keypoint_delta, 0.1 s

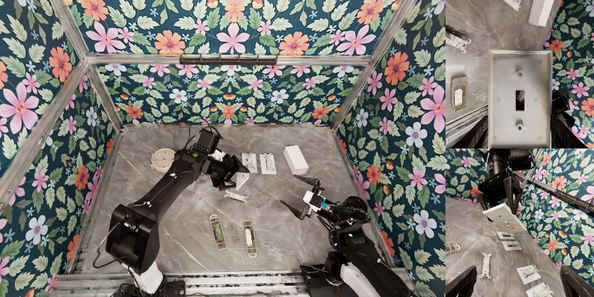R 236 687 363, -84 -2 54, 48 -48 74, 91. L 72 694 413, 78 62 6, 56 -75 35, 66. Camera 923, 1 79 61, 100 -2 0

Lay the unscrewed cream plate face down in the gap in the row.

R510499505504513518527531525 L507525524456559498492492530
